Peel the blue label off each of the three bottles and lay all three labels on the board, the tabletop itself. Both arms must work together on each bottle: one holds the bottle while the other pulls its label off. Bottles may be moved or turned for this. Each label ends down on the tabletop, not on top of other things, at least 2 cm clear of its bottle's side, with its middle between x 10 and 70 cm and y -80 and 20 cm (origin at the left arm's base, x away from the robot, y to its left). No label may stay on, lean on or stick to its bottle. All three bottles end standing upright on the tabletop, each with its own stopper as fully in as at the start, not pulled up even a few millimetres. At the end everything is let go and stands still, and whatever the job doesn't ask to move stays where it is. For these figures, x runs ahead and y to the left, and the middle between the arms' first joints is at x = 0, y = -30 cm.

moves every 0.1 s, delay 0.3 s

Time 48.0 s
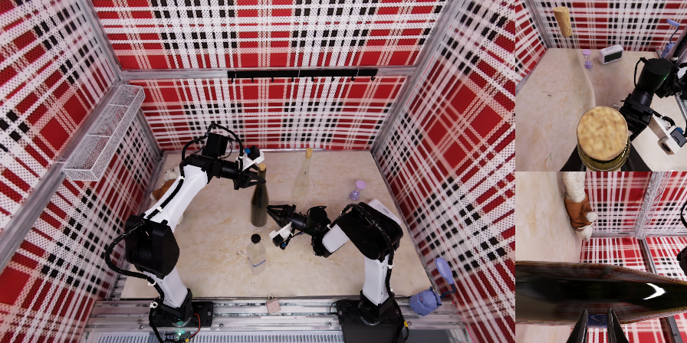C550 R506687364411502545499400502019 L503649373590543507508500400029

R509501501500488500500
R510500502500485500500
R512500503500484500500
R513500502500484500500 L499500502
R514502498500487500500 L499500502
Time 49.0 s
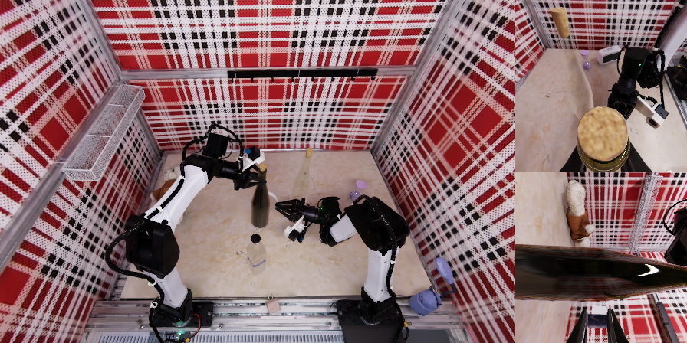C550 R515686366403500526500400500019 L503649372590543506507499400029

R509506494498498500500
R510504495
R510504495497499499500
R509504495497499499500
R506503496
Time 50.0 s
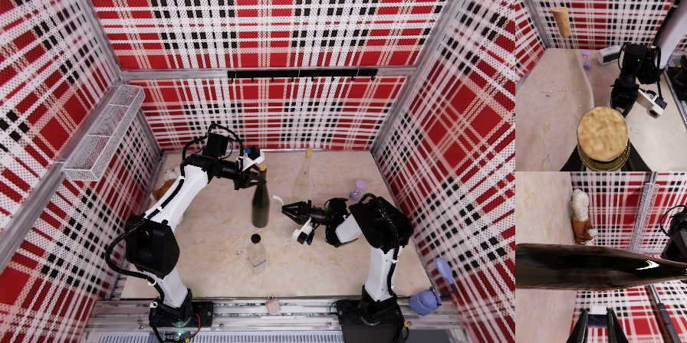C550 R520687364403501523499400501019 L503649372590543506507498400029

hold
hold
hold
R501502500
R500502500
hold
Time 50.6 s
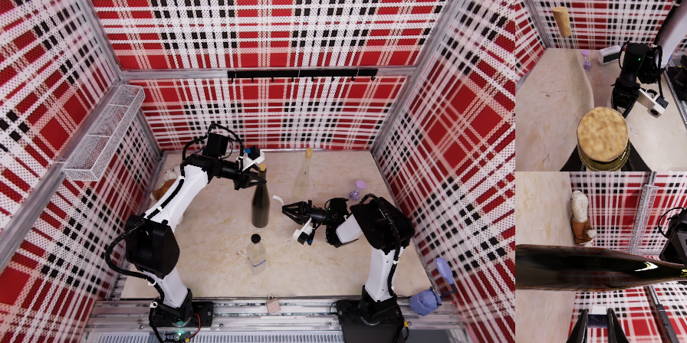C550 R520687363403501522499400500019 L503649372590543506508498400029

hold
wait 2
R500503497499501498500 L500500499501500500540
R499506494498502496500 L500500500501500500540
R498510490498504493500 L500499500501500499533
R498514488498506490500 L502492501503501496500
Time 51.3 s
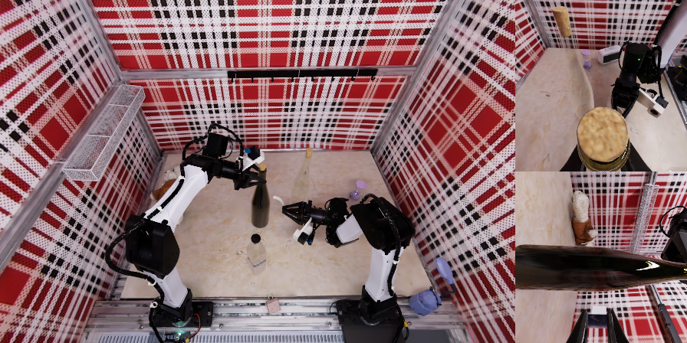C550 R520687363403502522499400502019 L503650372589544506508498400037

R495520485497507488500 L492489499504502496500
R495524485496507486500 L481486498504502496500
R495526487496507487500 L469482493504503496500
R496526489496507487500 L460479489504503496500
R496525490497506488500 L461475484505504496500
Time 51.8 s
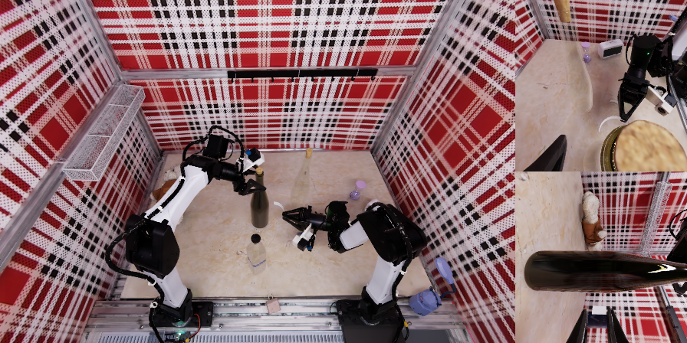C550 R520691357404513527489401506019 L501652372588547506510495401070

R496522489497506488500 L467473472506505495500
R495519489498506489500 L471474461506505495500
R496516489498505490500 L478477459506505495500
R496514490498505490500 L488485454504505495500
R497512490498506490500 L498493452503505496500
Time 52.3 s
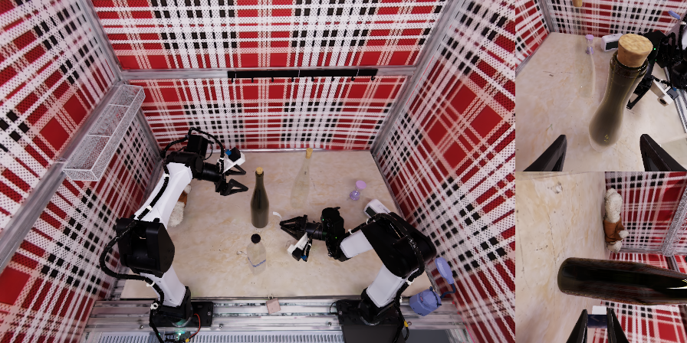C550 R518698351409527531476404513019 L485651369588547508512495401070

R496511489498506490500 L503497451502504496500
R497511489498506489500 L505495452503503496500
R498511489497507489500 L505494454505502495500
R499511489497507489500 L506495457504502496500
R499515489496507489500 L506496458504502496500
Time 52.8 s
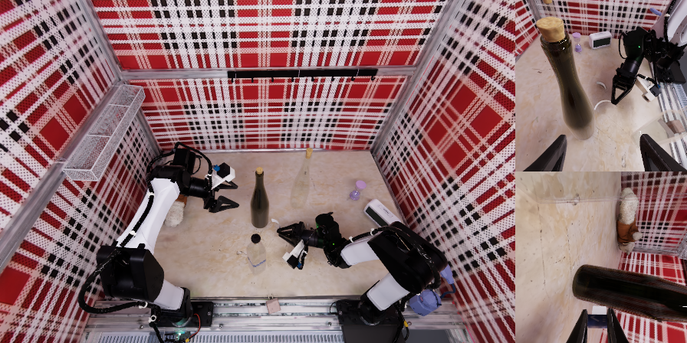C550 R516701345414538534466407516019 L481651352588547506510495401070

R499518489495507489500 L506497460503502496500
R500520490495507490500 L506499462503501497500
R501515493497506493500 L505497474503501497500
R501514497498505495500 L504496480503500497500
R501513499499504497500 L503498484502500498500
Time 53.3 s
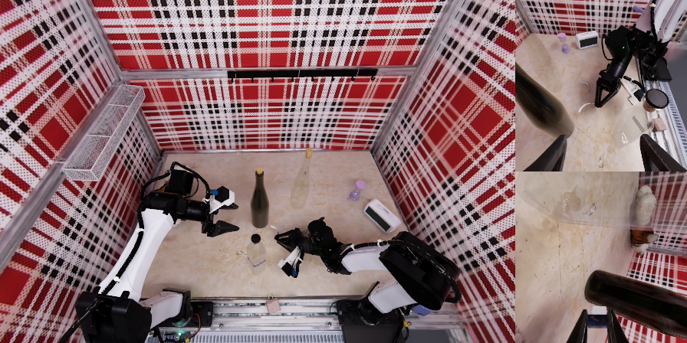C550 R514704340421549536456413522019 L482653334589545505508496400070

R499513499499503498500 L503499482
R499514499 L502497483
R497511500 L502497487503500498500
R496507501501501500500 L502498489
R495505500 L502498491
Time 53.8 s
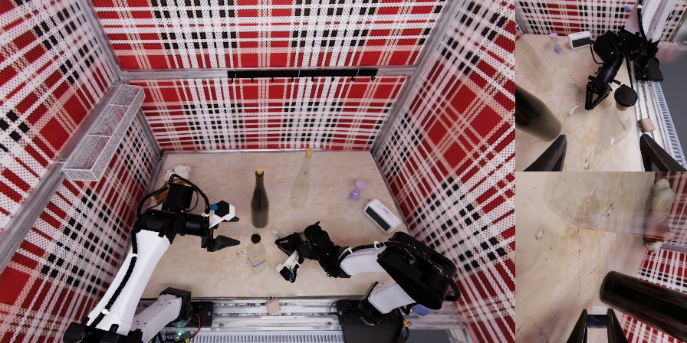C550 R515709338425555538452416526019 L483654326589545506508497400070

R495504500 L502497491
R496505500 L502496491503501499500
R497505500 L502496492503501499500
R496503500 L502496495
R496502500 L501497497
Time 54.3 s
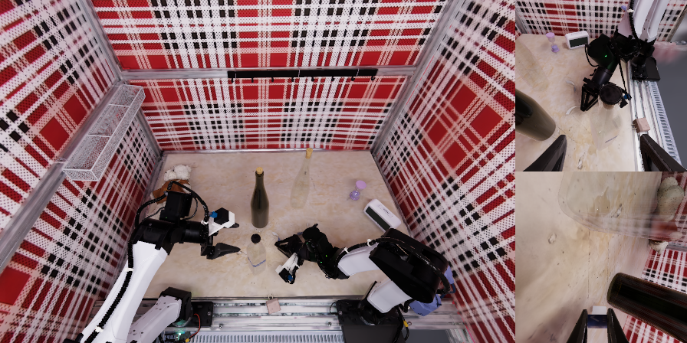C550 R515712338426555539452417527019 L483655322589544506508497400070

R496502500 L501497499
R497502500 L501496499
R497502500 L501496499
R497502500 L501496499502501498500
R499501499 L501496499
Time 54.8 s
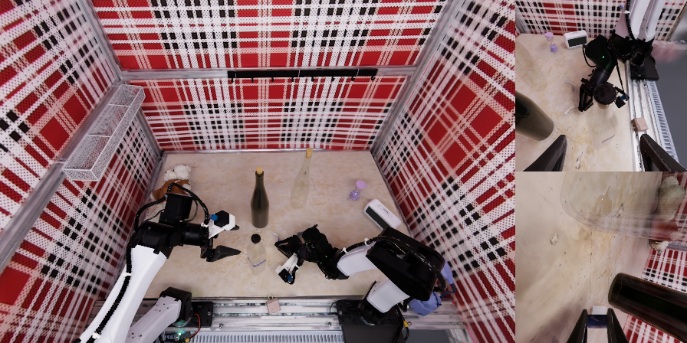C550 R515712338426555539452416526019 L483655321589545506508497400070

R499501499 L501497499
L501497499
L501498499
L501498499
L501498499
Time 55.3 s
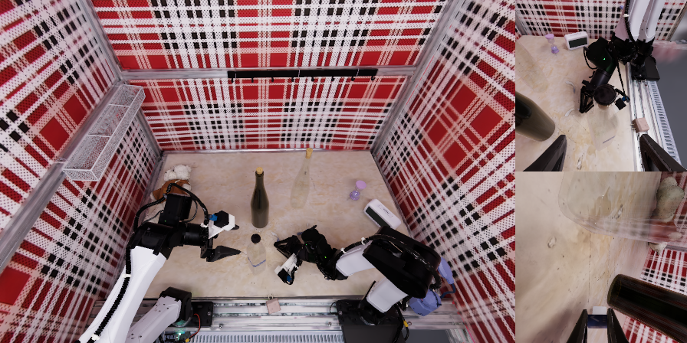C550 R514712338426554540453416526019 L483654321589544507508498400070

hold
hold
hold
hold
hold
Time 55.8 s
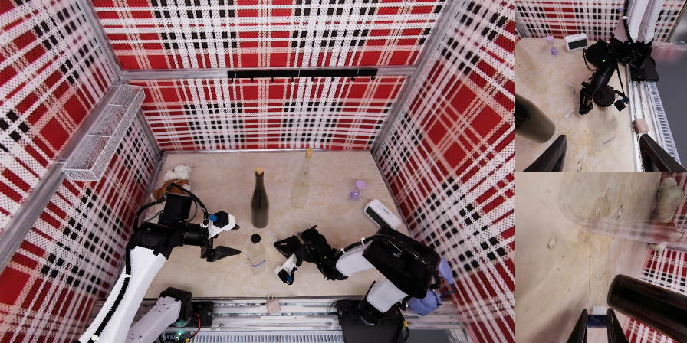C550 R514712338426554540453416526019 L483654320590543506508498400070

R501501500500500499524 L503501502
R501501500500500499524 L506502505
R501501500500500499515 L511505507
L515507509
R503493499501500501500 L517509511
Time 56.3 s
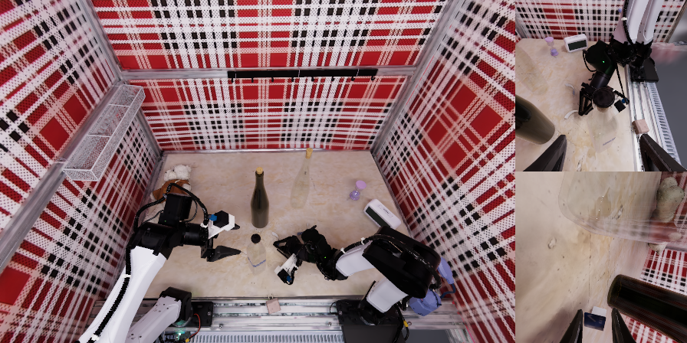C550 R514712338426554540452416526042 L484653320590542505507499400070

R506485497502500503500 L517509513501496502500
R509473496504500506500 L516509514501495502500
R510465496505500508500 L514508514501495502500
R509467497504500509500 L511507514501494502500
R507479498502500506500 L507506513502495502500
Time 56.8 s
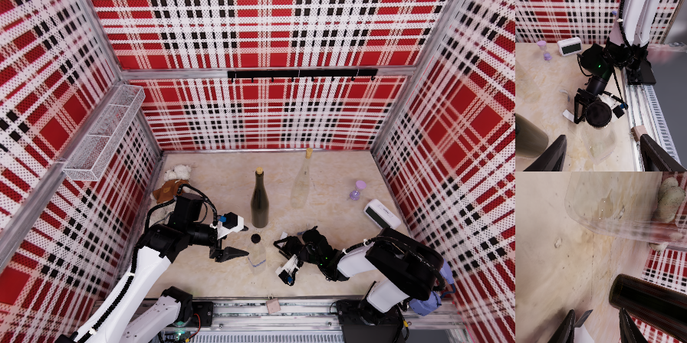C550 R516710336425553540453415525042 L491656320591542502503498400070

R506486497500499504500 L506504511502495501500
R505488496500499504500 L505504510502496501500
R505485497501499504500 L505505509501496502500
R505485498501499504500 L505505509501496502500
R504486498501499504500 L504505508501496502500
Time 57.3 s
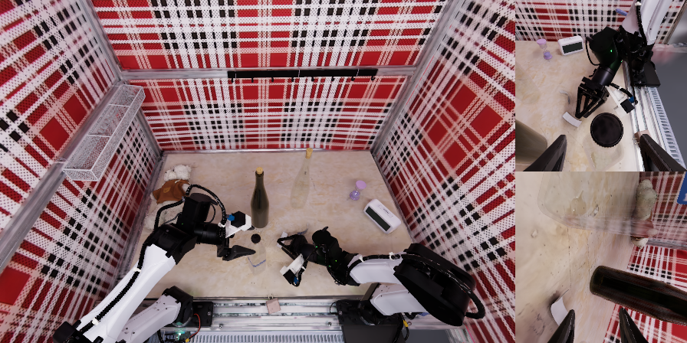C550 R518702335422545543460411521042 L494658322591542503504497400070

R505488498500499504500 L504505508502496502500
R504489497500499504500 L504505508502496502500
R504488498500500504500 L504505508502496502500
R503490499501500503500 L502505508501496502500
R502492499 L501504508501497502500
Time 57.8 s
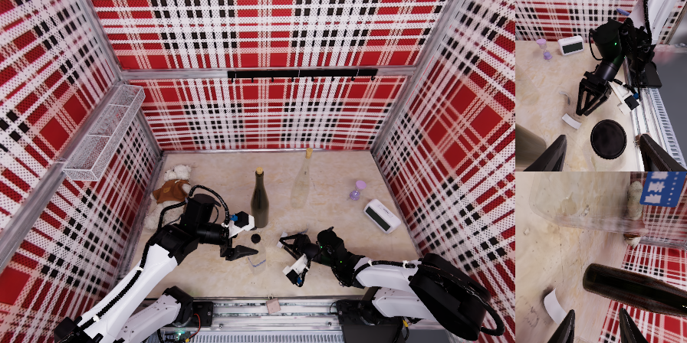C550 R519697335420542543463409519042 L496659322591542503504497400070

R502495500 L500504508501497502500
R502496500 L500503508501497502500
R501496500 L500502507502497501500
R501495501 L500501506502497501500
R501495501 L500501504
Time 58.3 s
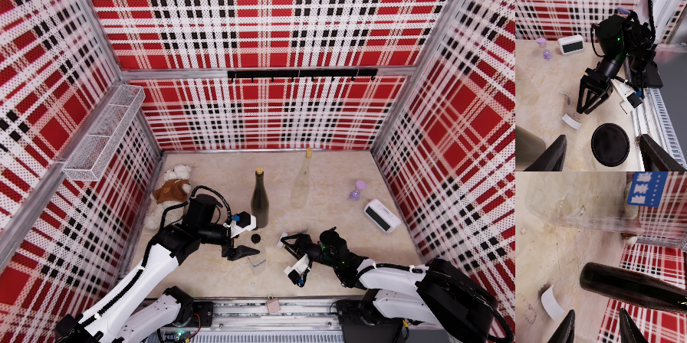C550 R520696334420541543464409519042 L497659322590543503505497400070

R500496501 L500501502
R499498500
hold
hold
hold
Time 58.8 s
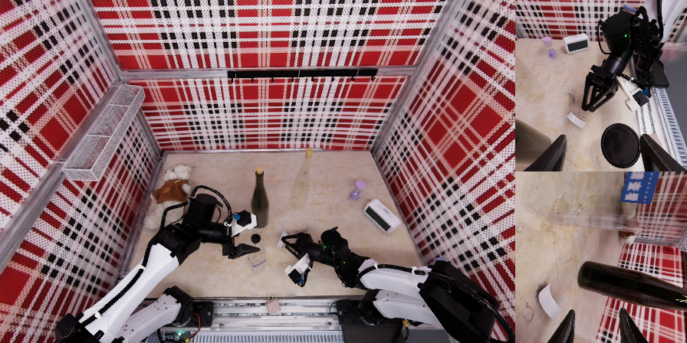C550 R520695334419539544465408518042 L497660324590544507508499400070

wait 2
L501501498
L502504496
L503505494
L503504495
L503503496
L502502498
hold
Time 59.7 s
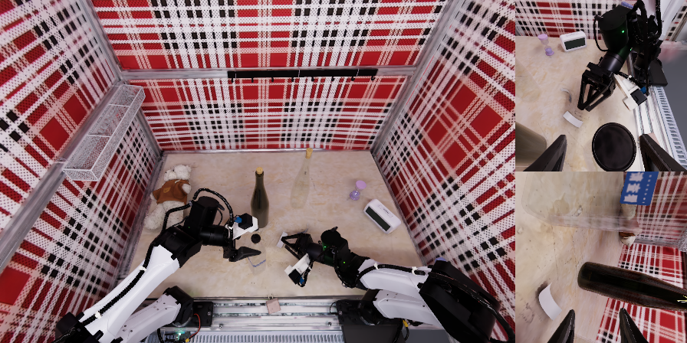C550 R520695334419539543465408518042 L498662322590544505507498400070

hold
L500498501
hold
hold
hold
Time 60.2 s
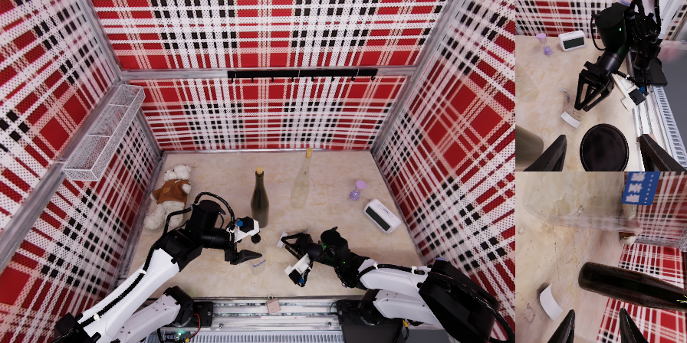C550 R520695334419540543465408519042 L498663321590544506507498400070

hold
hold
L500500500500500500460
L500500500500500500460
L500500500500500500460
L500500500500500500470
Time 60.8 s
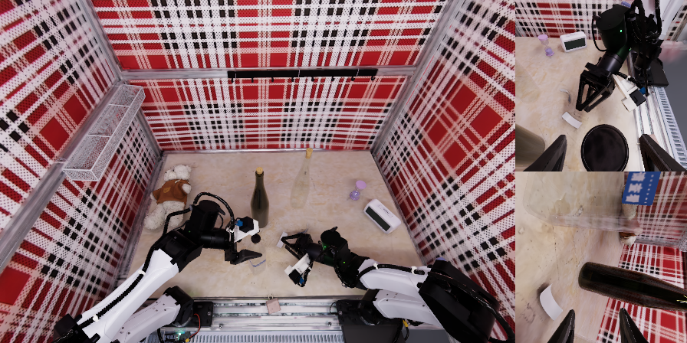C550 R520695334419540543465408519042 L498663321590544507508499400050

L500500500500501500472
L500500500500501500473
L500500500500501500473
R497499502500501501500 L501495500501501498490
R494498504501502502500 L503490500503502497490
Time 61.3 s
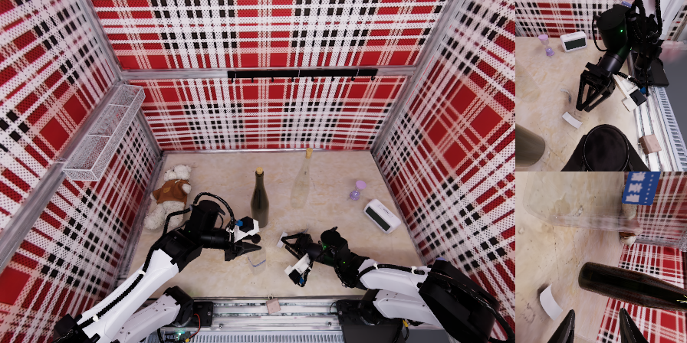C550 R520695334419539543465408519042 L498663321590544507508499400028

R488498507502505502500 L502477503504500496490
R483494509504507504500 L500464506505499494490
R481491512505509505500 L495459514506492494490
R482488516506511506500 L491455523507487494490
R482486517507512506500 L487458530508482494490
R482485517507512507500 L484462533508480494490
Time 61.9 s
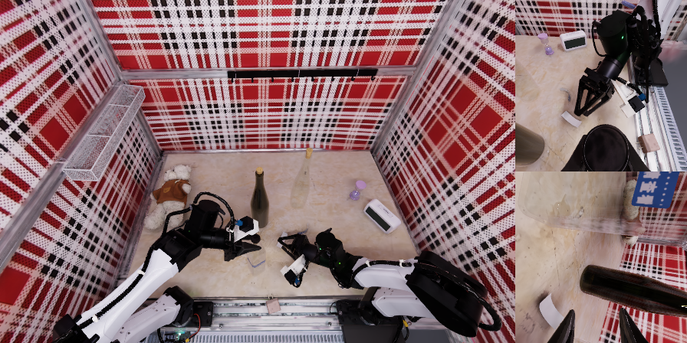C550 R516697335420539546466408520042 L498661321589544507509498400028

R482486516507512507500 L484466533508479494490
R483487515506512506500 L484467533508479493490
R483487515506512506500 L484466534509478493490
R484487514506512506500 L484466536511478493490
R485489514506512506500 L483466537512478493490
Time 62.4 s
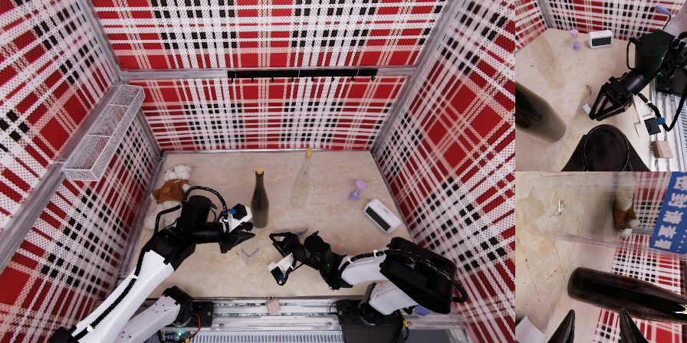C550 R508696339424534556472406518042 L491659331584546528533497406028

R485490512506512506500 L483466538512477493490
R485490512506512506500 L482467539512477493490
R485489511506512506500 L481467539512476493490
R486489510505512506500 L480467539512476493490
R487489510505512505500 L480467540512476493490
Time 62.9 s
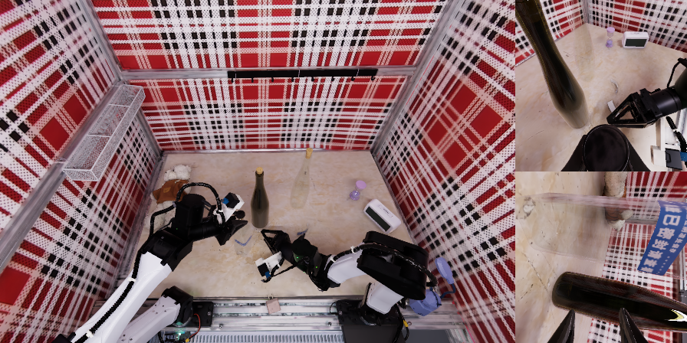C550 R500695342429527566478404515042 L485658341573547549556498417028

R486491509505512505500 L480467541512476493490
R486492509505512505500 L479467542512475493490
R485494509504512504500 L479465541513475493490
R484494510504512504500 L478463541513475493490
R483493511504512505500 L478461542514474493490
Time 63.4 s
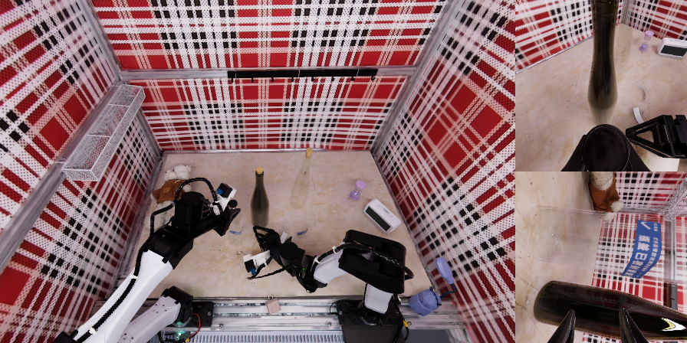C550 R493693345436519574484402511042 L478658352557548567576499435028

R482495511504512504500 L477458542515474492490
R483497511504511504500 L477455542516474492490
R482497510504511503500 L477450542517474492490
R482497510504511503500 L477450542517474492490
R482497510504511502500 L476452542517473492490
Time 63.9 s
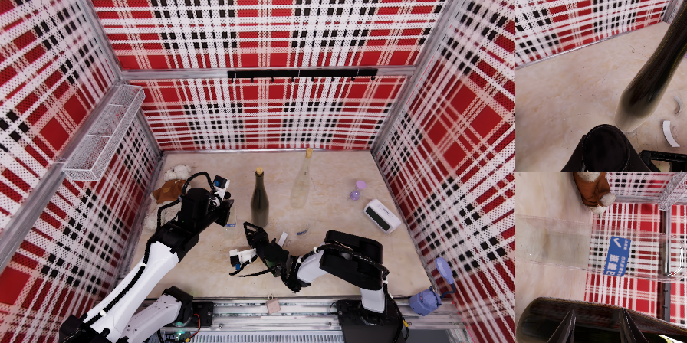C550 R484691349444512582490401508042 L471662362536551578591500458028

R483498509503510501500 L478463539517476492490
R486500508503509500500 L480471535517478493490
R489502506502508499500 L483477530516482494490
R489505506502508498500 L486482521513486495490
R488507505502508497500 L489486514509490497490
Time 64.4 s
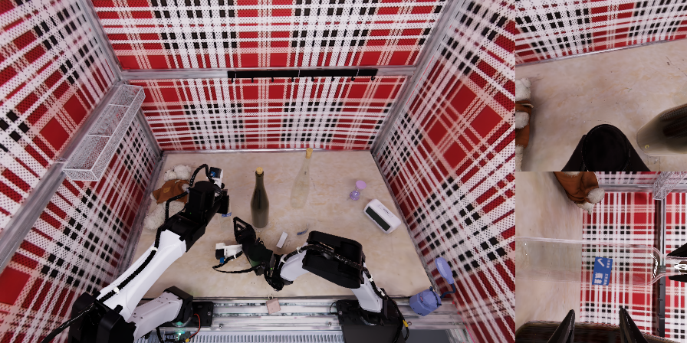C550 R475689353452505588498400505042 L465663372516549586598501481028

R488507505502507496500 L491490509506493498490
R494508502501505495500 L492490508506495499490
R496508502501504495500 L492493507504495499490
R495508502500504496500 L493495506503495500490
R492508502501504496500 L493497505502496500490
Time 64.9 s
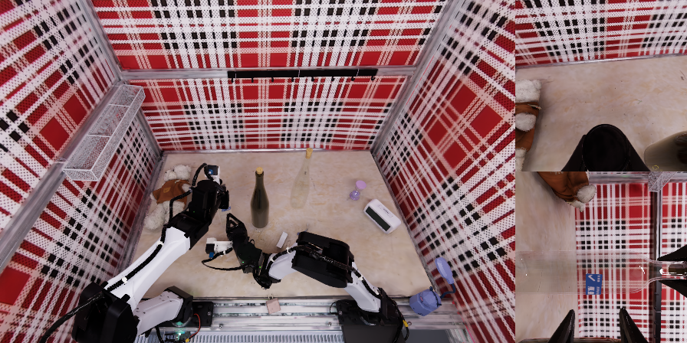C550 R469688356458501591501400502042 L463663375510545589599500489028

R492508502501504496500 L492500505501496501490
R493509501500504495500 L492502504501496501490
R494509500500504495500 L492503504500496501490
R497509499500503495500 L492503504500496501490
R499509498500502495500 L492503503500496501490
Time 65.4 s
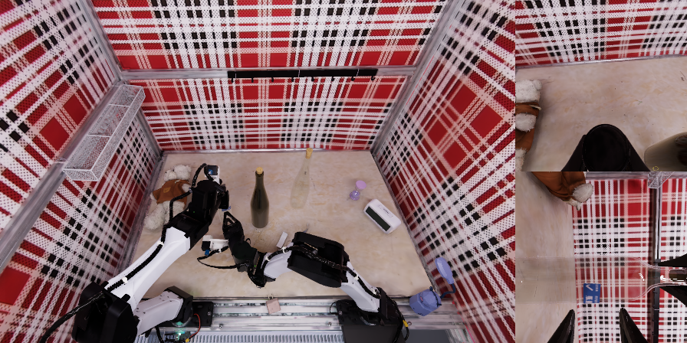C550 R467688358462500592502400501042 L463663375510544589599500489028

R500510498500502495500 L492503503500496501490
R500510498500502495500 L492503503500496501490
R500510498500501495500 L493503503500496502490
R499508497500501496500 L495503502500497502490
R499504498 L496503501
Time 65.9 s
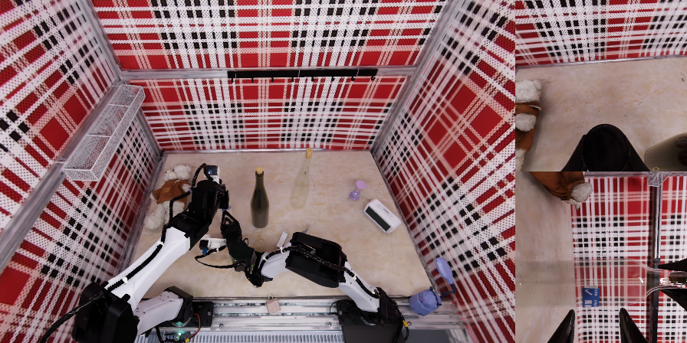C550 R466688358463500593501400500042 L462663376509544589599499490028

L497503500
L498503500
L498502500
L498502500
L499503499
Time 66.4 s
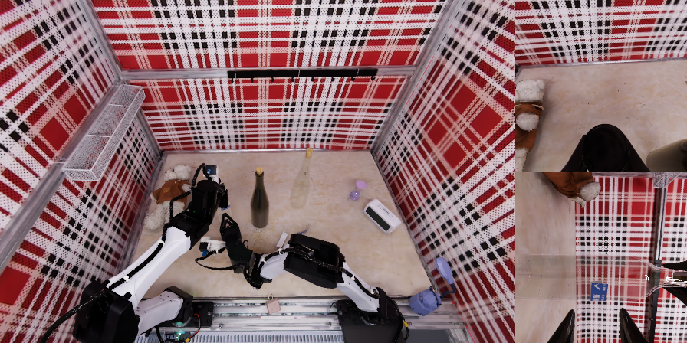C550 R466690357464501593498400500042 L461663376507543590600499492028

L499502499
L499502499
L499502499
L499502499
L499502499
L499502499
R499500505 L499502499
R497499509 L499502499
R495499514 L499502499
R495499516 L499502499
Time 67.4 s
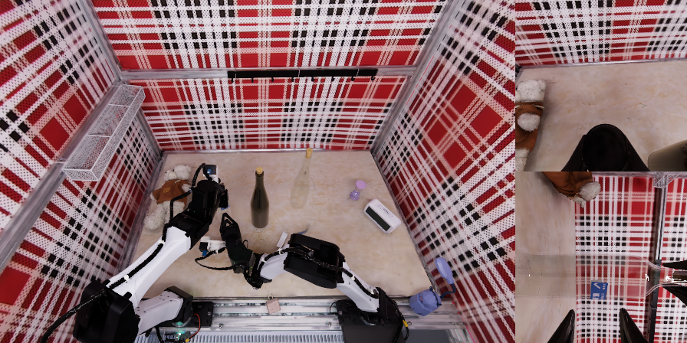C550 R466690358464501593498400500042 L461663376507543590600500493028

R496500518 L499502499
R498501514 L499502499
R497501511 L500502499
R497502509 L500502499
R496501510 L500502499
